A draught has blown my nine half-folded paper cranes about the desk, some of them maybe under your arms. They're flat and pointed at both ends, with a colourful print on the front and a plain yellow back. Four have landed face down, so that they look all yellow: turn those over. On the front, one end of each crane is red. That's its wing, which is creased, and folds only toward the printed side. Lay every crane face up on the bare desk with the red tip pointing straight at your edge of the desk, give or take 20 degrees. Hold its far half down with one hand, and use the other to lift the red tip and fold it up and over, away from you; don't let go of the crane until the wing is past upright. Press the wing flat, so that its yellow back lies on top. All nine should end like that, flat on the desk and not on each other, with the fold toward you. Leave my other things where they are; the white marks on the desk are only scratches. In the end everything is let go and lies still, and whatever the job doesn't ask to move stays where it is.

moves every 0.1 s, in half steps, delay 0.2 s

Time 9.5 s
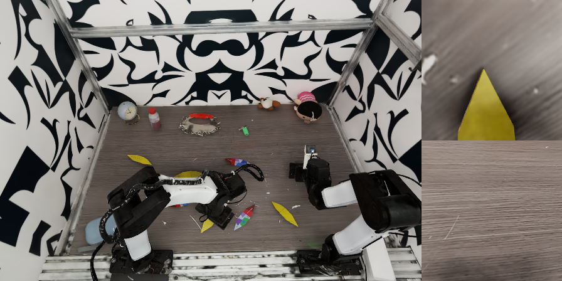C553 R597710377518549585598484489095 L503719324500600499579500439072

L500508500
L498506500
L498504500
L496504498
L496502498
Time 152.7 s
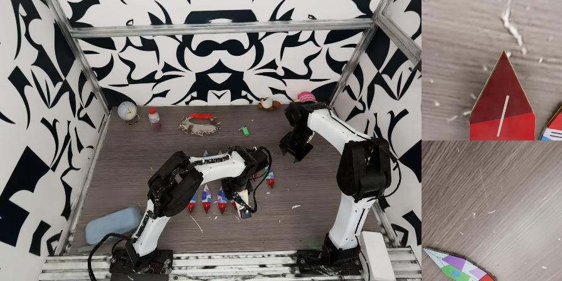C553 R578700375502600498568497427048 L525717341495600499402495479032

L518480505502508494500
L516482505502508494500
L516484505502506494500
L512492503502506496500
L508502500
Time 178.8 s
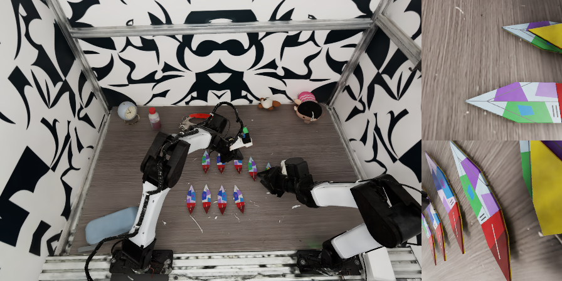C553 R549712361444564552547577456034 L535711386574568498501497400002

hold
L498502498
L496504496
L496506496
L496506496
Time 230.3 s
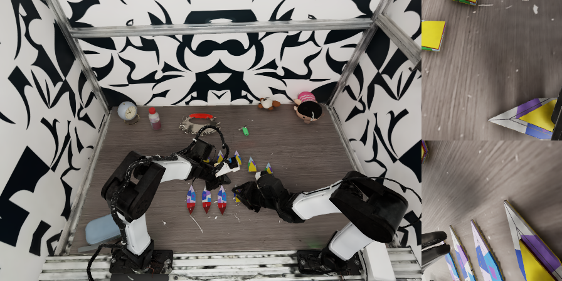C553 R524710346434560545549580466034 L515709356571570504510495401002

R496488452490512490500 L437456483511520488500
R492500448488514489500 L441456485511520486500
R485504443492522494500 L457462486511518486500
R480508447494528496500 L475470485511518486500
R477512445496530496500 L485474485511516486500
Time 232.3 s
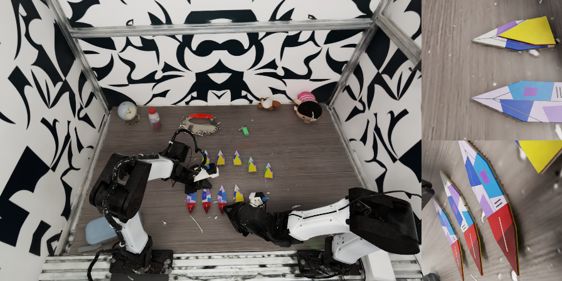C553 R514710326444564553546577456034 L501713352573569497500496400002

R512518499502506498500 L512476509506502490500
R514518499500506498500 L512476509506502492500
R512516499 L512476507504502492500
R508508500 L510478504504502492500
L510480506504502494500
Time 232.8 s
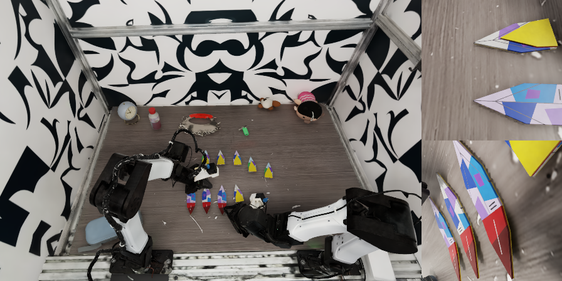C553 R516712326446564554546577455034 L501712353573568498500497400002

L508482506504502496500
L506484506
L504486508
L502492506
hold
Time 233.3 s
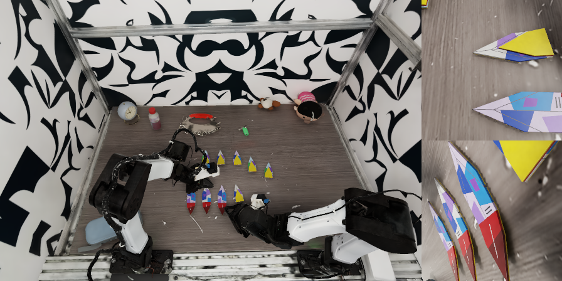C553 R516712326446564555545577455034 L502710353575566498499498400002

L498502498
L498502498
hold
hold
hold
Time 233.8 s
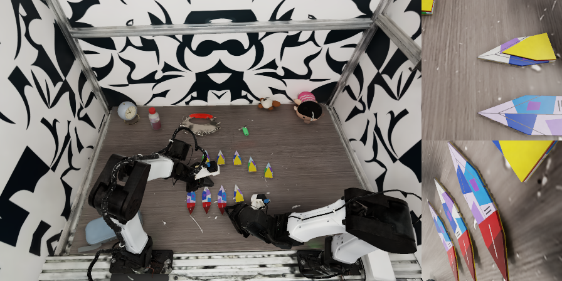C553 R516712326446564555545577455034 L503710353575566498499498400002

hold
R498506504 L522506505
R494510508500502498500 L546510510
R492514508 L558518511
R490508510 L553530514
R485500511504502506500 L527548515500494504500
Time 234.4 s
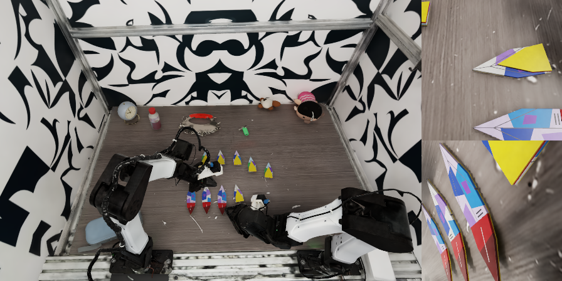C553 R516715326448566554547576454034 L507709353576565496497498400002

R483496513504502508500 L511556519502492504500
R485492511504502506500 L501546518504492504500
R488490509504502506500 L495536514504494504500
R492492508 L492528508504494504500
R494492510 L490530504500494506500
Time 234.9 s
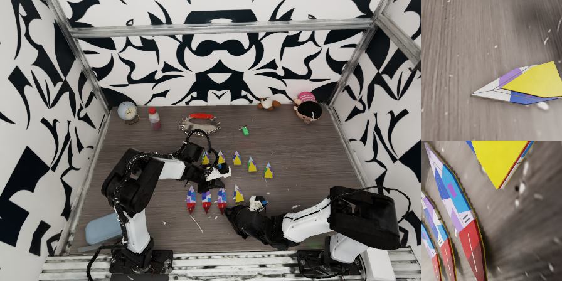C553 R515717327448565555546576454034 L513713354577564496496498400002

R494492508 L490532500500496506500
R496494508 L488532497498496508500
R492496508 L488536497498496506500
R488498505 L492534500
R482498505 L496526500
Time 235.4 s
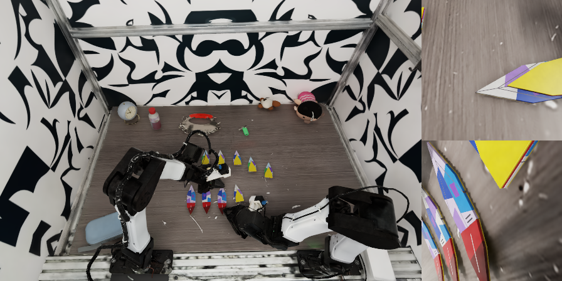C553 R515717327447564555546576454034 L513716354576565497497498400002

R478500505 L496518500
R478502507 L494514498
R478502505 L492512494
R480502507 L492512492
R480502509 L490512492
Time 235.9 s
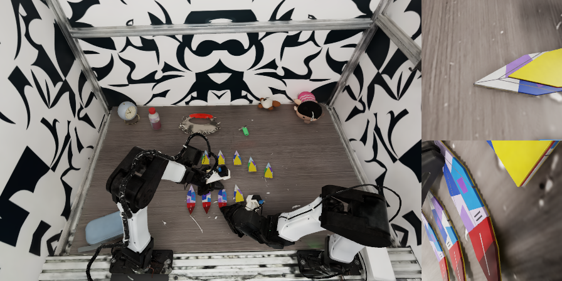C553 R511717328447563557544578455034 L513718354576564499498500400002

R479502511 L490512492496500504500
R479502511 L490512492496498504500
R485492513 L490512492496498504500
R493486514 L490512490494498504500
R497482512 L490512490494498506500
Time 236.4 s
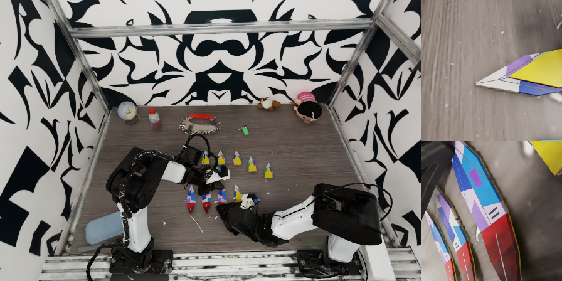C553 R507717330446562557543578455034 L513718354577564499498501400002

R498482506496496496500 L490512490494498506500
R496476506 L490512492494498506500
R494472508 L490512490494500506500
R496472510 L492512492494500506500
R496472510 L492512492494498506500
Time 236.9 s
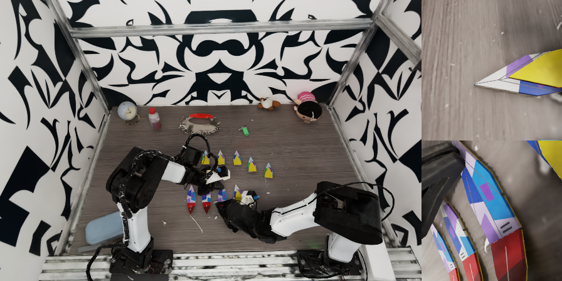C553 R508716333449564557545577454034 L513718354577564499498501400002

R494474506 L492510494496498504500
R494478502 L492510494496498504500
R492482500 L492510494496500504500
R492482498 L492510494496500506500
R492482500 L492510494496498506500
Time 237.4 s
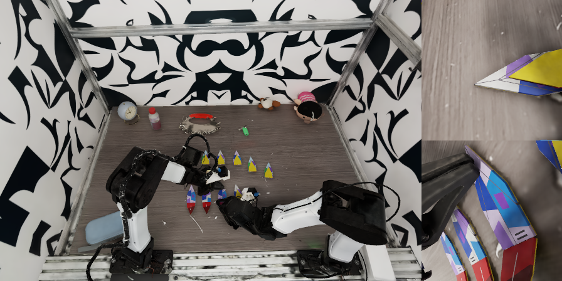C553 R508714334449564557545577454034 L513718354577564499498502400002

R492482500 L492510494496498506500
R492484500 L492510494496498506500
R496490500 L492510494496500506500
L492510494496500506500
L492510494496498506500
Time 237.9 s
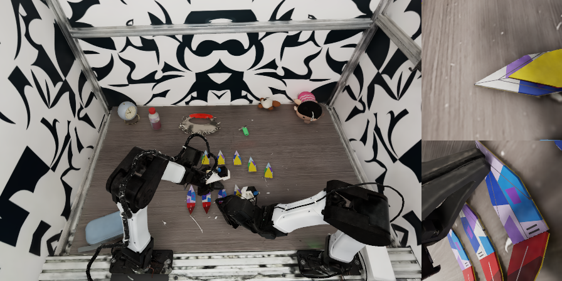C553 R507712334447564556545577454034 L513718354577564499498501400002

L492510494496498506500
L492510494496498506500
L492510494496500506500
R500496508 L492510494496500506500
R501492518 L492510494496498506500
R501492528 L492510494496498506500
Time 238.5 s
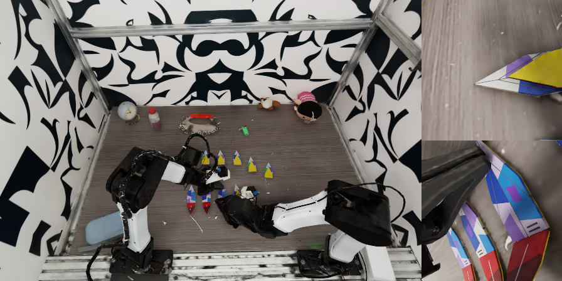C553 R508712334447565555546576454034 L513718354577564499498501400002

R500494534 L492510494496498506500
R500502534 L492510494496500506500
R500514534 L492510494496500506500
R503528528 L492510494496498506500
R501540524 L492510494496498506500
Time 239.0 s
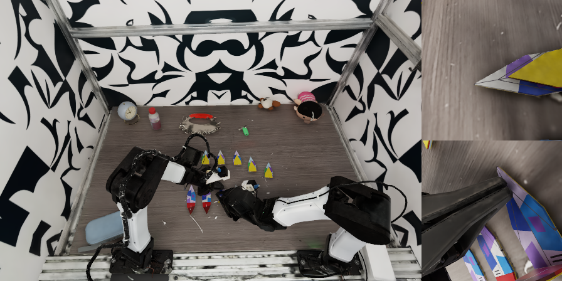C553 R509710341448564556544577454034 L513718354577564499498501400002

R501548514 L492510494496498506500
R504550504 L492510494496500506500
R506552496 L492510494496500506500
R512552491 L492510494496498506500
R517552487 L492510494496498506500
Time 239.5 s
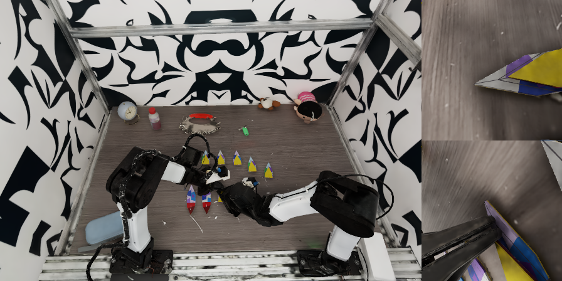C553 R509716345447563556544577454034 L513718354577564499498501400002

R521558483496498494500 L494510494496498506500
R525560481492498490500 L506490504496500506500
R529564479491498488500 L517470515496500506500
R529560479491498486500 L513440517496500504500
R529556479489498483500 L507414520
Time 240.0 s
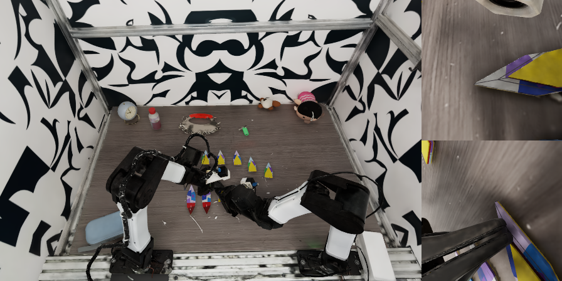C553 R507716346443557559539582458034 L512718354576565498498499400002

R529556479489498483500 L509406518506500496500
R521532485489498483500 L491408520512502493500
R515506489489498483500 L467424516512502491500
R517482487489498483500 L441444513512502491500
R517458485491500486500 L432452509513504489500
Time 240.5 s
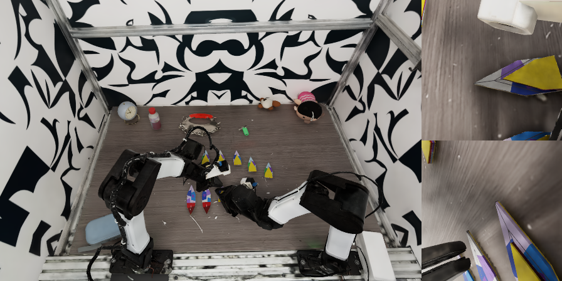C553 R508716346443559558540581457034 L509711354572569496501493400002

R515448487494500492500 L438458497513508487500
R505460474494500492500 L440462491513510487500
R498480460494498492500 L438462491513512485500
R492494454494498492500 L440460493515512485500
R481502439496498494500 L456464496515512485500
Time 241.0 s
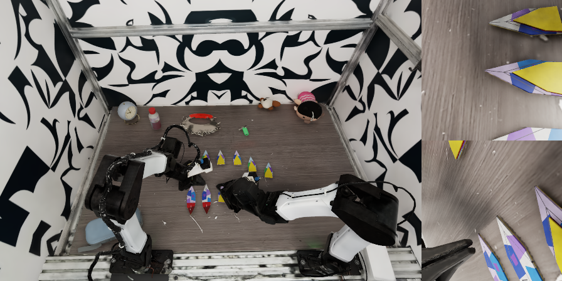C553 R508704344444561556543579456034 L491710354571571499506492401002

R475504437498500496500 L476466497517514485500
R473506439 L488468499517514485500
R484504461500504500500 L500468504515510485500
R491518478500508498500 L516474507515508485500
R495528486500508498500 L528480509513508485500
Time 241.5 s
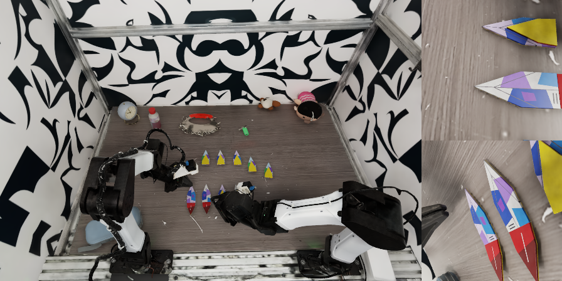C553 R502703330442564551548577458034 L481710353571570499505494400002

R495536486500506498500 L533482512513508485500
R493536484 L533480518515506485500
R492528490 L531480517513504485500
R496526494 L529482517511504484500
R500528498 L529482517511502484500
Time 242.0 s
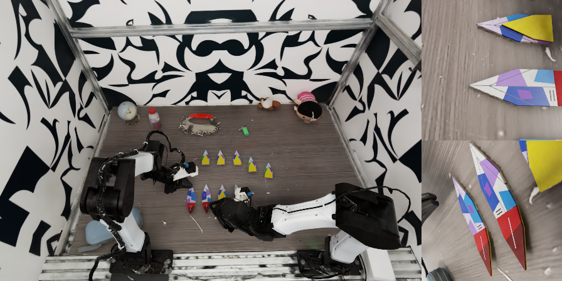C553 R501707328443565551549576457034 L482711352571570498503495400002

R502532500 L531482517511504484500
R504536498 L531484515509504484500
R508538498 L531482519509504484500
R510532496 L527478517509502484500
R508526496 L525476517509502484500
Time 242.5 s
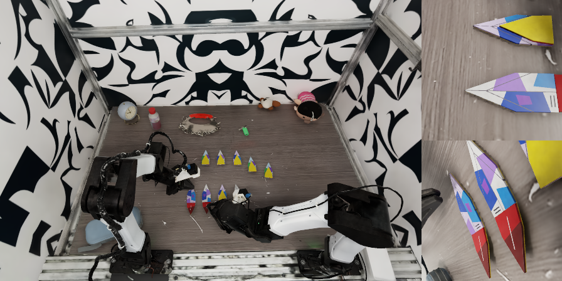C553 R500709328443564552548577457034 L484713352571570498503495400002

R508520498 L523474515509504484500
R508522496 L523472517511504484500
R508524496 L523472517511504484500
R508524496 L519474515509504486500
R508520496 L513480513506502490500
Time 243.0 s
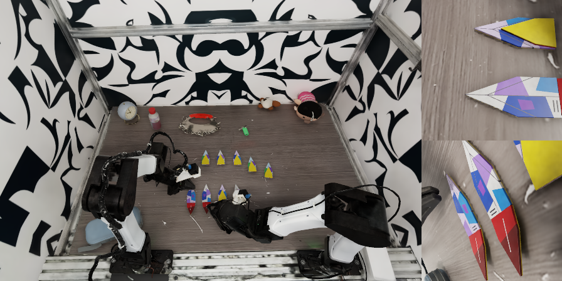C553 R500710328443563552547577457034 L485712352573568499503496400002

R506510498 L507484512506502494500
L506488510
L502492508
L500496504
hold
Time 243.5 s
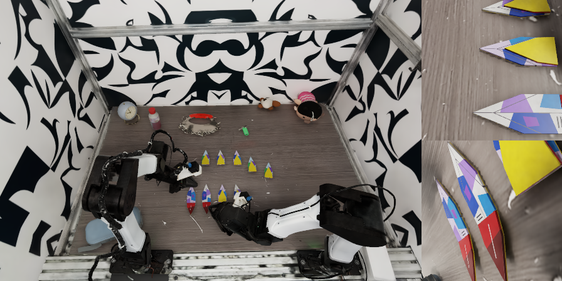C553 R501712327444564553547577457034 L487710354576565500501498400002

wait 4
R498508504 L522502507
R494512508 L543506512
R492516510 L553514512
R490512510 L549524514
R486504507 L527542515498494504500
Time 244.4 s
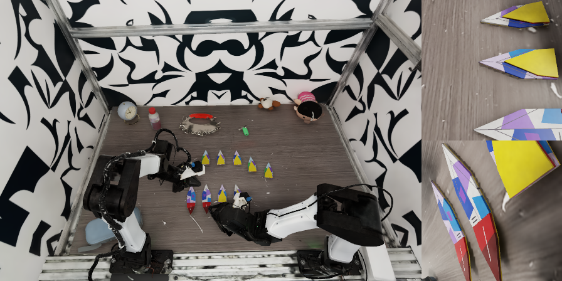C553 R501714327445565553548576456034 L492709354577564498499499400002

R484500509 L509558512496492506500
R486496507 L498554508496492508500
R488494507 L492542504498494508500
R490492508 L490532500498496508500
R490494508 L490530498498496508500
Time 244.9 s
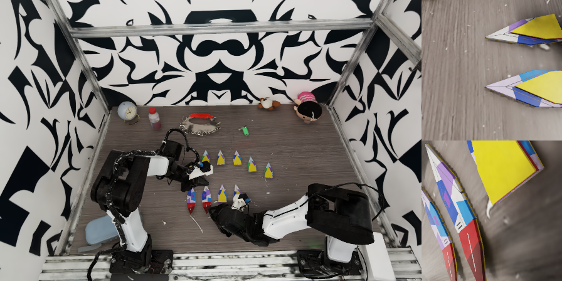C553 R501717328445565553548576456034 L498713356577563499499500400002

R490494506 L490532494496496508500
R490494506 L490532494496496508500
R488496505 L490536494496496506500
R484500505 L492534496
R480500507 L494526498
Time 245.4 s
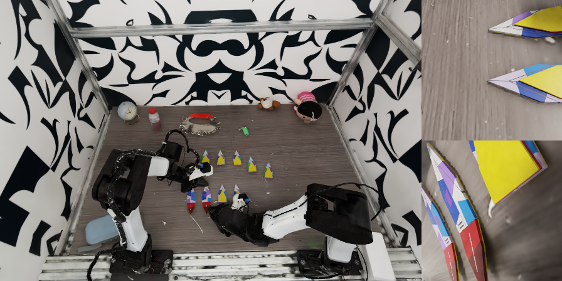C553 R500717328445564553547577456034 L497716356576565499500499400002

R476502507 L496518498
R476504507 L496512498
R476504505 L496512496
R478504507 L494512494
R480504509 L494512492
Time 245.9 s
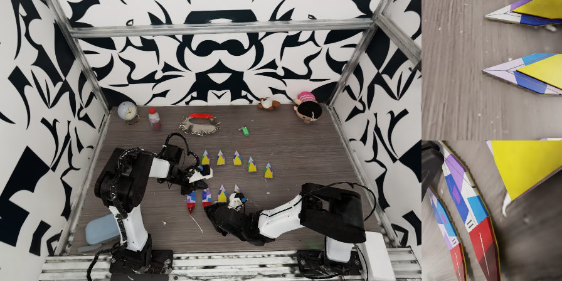C553 R496717329444563554546578457034 L497718355576565500500499400002

R481504511 L494512492
R481504513498498494500 L494512494
R487496515498498494500 L494512494
R493488516498498494500 L494512494
R497482516 L494512492
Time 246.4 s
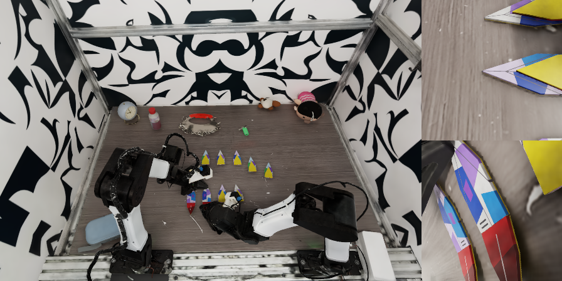C553 R493717331444562554545578457034 L497718355577564500500500400002

R497478512 L494512492
R497474512 L494512494
R497470514 L494512494
R497464516 L494512494496500506500
R495460516 L494512492496500506500
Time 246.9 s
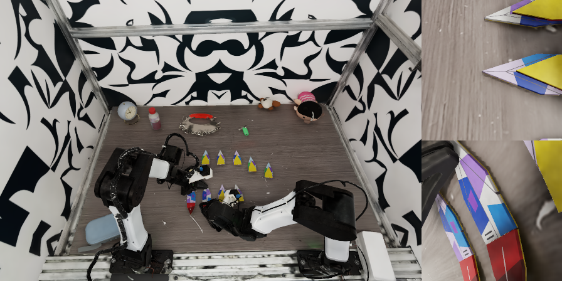C553 R493717332446565554548576456034 L497718355577564500500500400002

R493460512 L494512494496500506500
R492462510500496506500 L492512494496500506500
R490466508500496506500 L492512494496500506500
R490468508500496506500 L492512494496500506500
R490468508 L494512494496500506500
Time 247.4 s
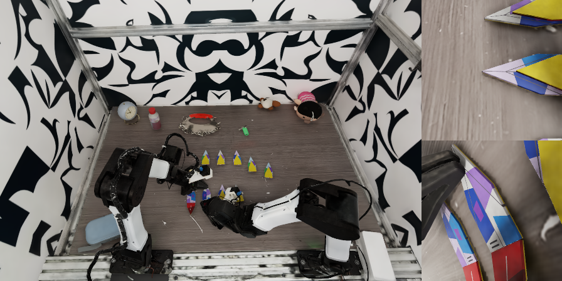C553 R494716334446566553549575456034 L497718355577564500500500400002

R490468506 L494512494496500506500
R490470506 L494512494
R490478504 L492512494
R496492502 L492512494496500506500
L492512494496500506500
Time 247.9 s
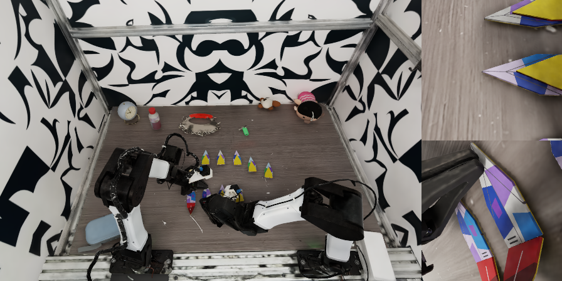C553 R493712335444564553547577457034 L497718355577564500500500400002

R504504498 L494512494496500506500
R502504500 L494512494496500506500
R502504500 L494510494
L494510496
L494510496
L494510496
L494510496
L494510496
L494510496
L494510496
L494510498
R502498508 L494510496
R503494516 L494510496
R503494528 L494510496
R498494534 L494510498
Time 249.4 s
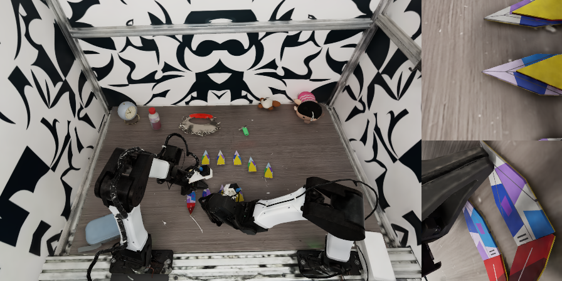C553 R493712336444564552547577456034 L497718355577564500500500400002

R494498536 L492510498
R494506536 L492510498
R497524532 L494510496
R499538528 L494510496
R501550516 L494510496
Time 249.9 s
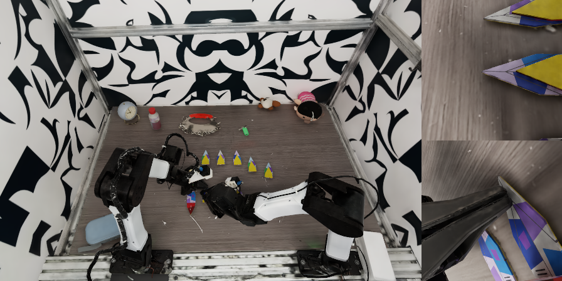C553 R494711342444564553546577456034 L497718355577564500500500400002

R502552506 L494510496
R506554496 L494510496
R510556490 L494510496
R515562487 L494510496
R519566485496498492500 L494510496
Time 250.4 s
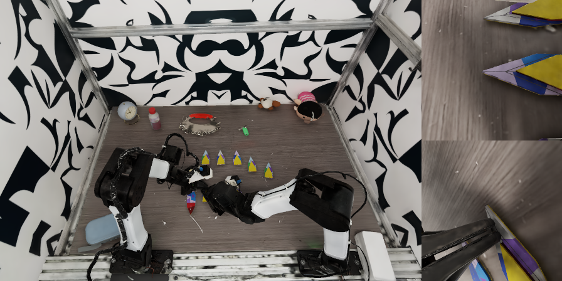C553 R494716346442561554544579458034 L497718355577564500500500400002

R525570483493498488500 L502492502
R529574481493498486500 L510474508
R529570479491498484500 L504446510
R527564481491498482500 L499416512
R527564481489498479500 L500410510
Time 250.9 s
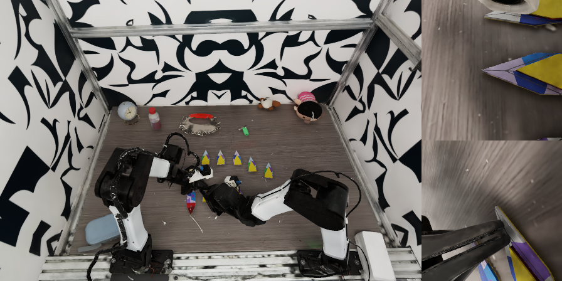C553 R493716347439556556540583460034 L497718355574567498500497400002

R519536487489498479500 L484416509506500492500
R510508490489498479500 L462436502506500490500
R510508490489498479500 L466454500506500490500
R513482489491498484500 L456456500509504488500
R515454487494500490500 L448458498511506488500
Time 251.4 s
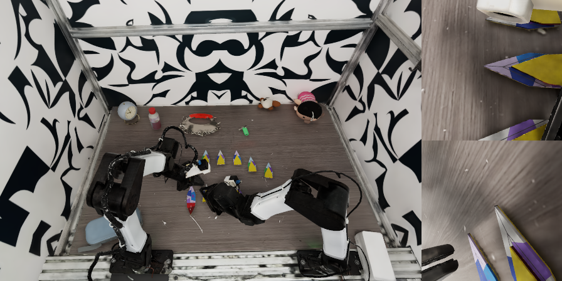C553 R493716346442561554544580458034 L490711355572570498504494400002

R511438488496500496500 L444458499513506487500
R495438476 L436454501513506485500
R484454459 L438454499515508485500
R484474453 L444456497513508483500
R477488435 L460464496511508482500
